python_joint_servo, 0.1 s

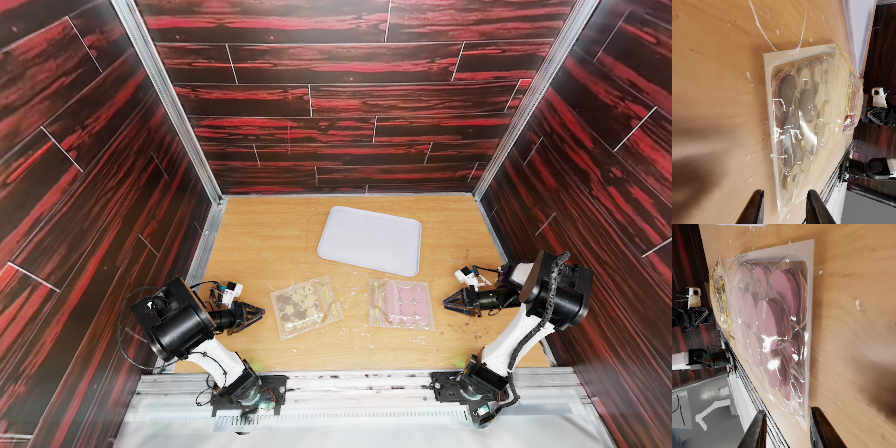R joints -35 111 51 -72 -51 -48, 217 -291 50, 9 88 -47, -6 -47 -88, 24. L joints 42 99 38 -59 55 40, 197 300 45, 32 -81 -50, 12 -49 87, 23. Camera -120 70 885, 62 -1 -78, -2 -100 0
right.servo_j([-0.606, 1.933, 0.899, -1.252, -0.889, -0.842])
right.gripper.move(0.024)
left.servo_j([0.735, 1.723, 0.662, -1.036, 0.957, 0.699])
left.gripper.move(0.023)

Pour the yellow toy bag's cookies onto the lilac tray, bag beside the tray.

left.servo_j([0.737, 1.727, 0.656, -1.103, 0.954, 0.706])
left.gripper.move(0.024)
